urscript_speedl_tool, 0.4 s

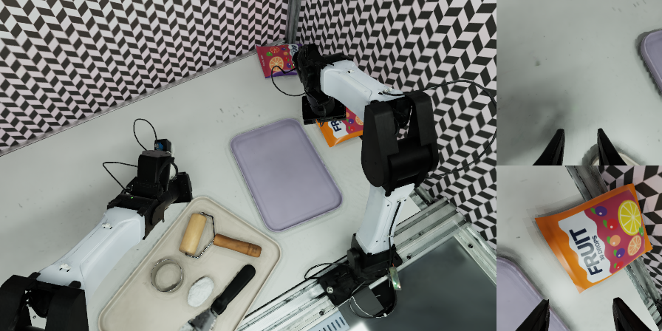R 208 720 531, 32 92 23, 95 -31 -8, 59. L -174 746 356, 13 77 62, 98 -18 2, 32. Camera 804, 0 88 47, 100 1 0

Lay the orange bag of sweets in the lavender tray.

speedl(in_tool([0.034, -0.001, 0.007, -0.22, -0.01, -0.38]), a=5) # right
rq_move(90) # right
speedl(in_tool([-0.025, -0.023, -0.007, 0.01, -0.06, -0.01]), a=5) # left
rq_move(165) # left
